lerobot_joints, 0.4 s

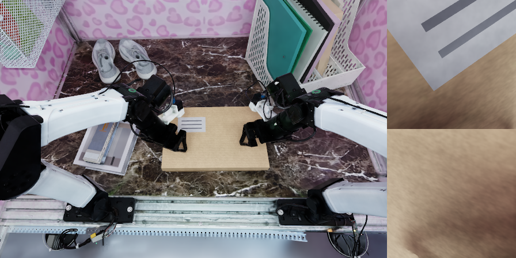R joints 25 73 40 -43 -19 10, 197 -153 76, 8 39 -92, 30 -89 -35, 89. L joints -36 85 48 -43 19 -10, 187 100 65, -6 -37 -93, -44 -82 36, 89. Camera -119 1 713, 49 5 -87, 2 -100 -4
{"right_j1.pos": 24.5, "right_j2.pos": 72.6, "right_j3.pos": 40.4, "right_j4.pos": -43.1, "right_j5.pos": -18.9, "right_j6.pos": 10.3, "right_grip.pos": 100, "left_j1.pos": -35.8, "left_j2.pos": 85.1, "left_j3.pos": 48.3, "left_j4.pos": -42.9, "left_j5.pos": 19.3, "left_j6.pos": -10.1, "left_grip.pos": 100}

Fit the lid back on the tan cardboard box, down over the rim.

{"right_j1.pos": 16.2, "right_j2.pos": 60.9, "right_j3.pos": 34.5, "right_j4.pos": -44.5, "right_j5.pos": -17.7, "right_j6.pos": 10.2, "right_grip.pos": 100, "left_j1.pos": -28.9, "left_j2.pos": 72.1, "left_j3.pos": 40.6, "left_j4.pos": -44.1, "left_j5.pos": 17.9, "left_j6.pos": -9.5, "left_grip.pos": 100}
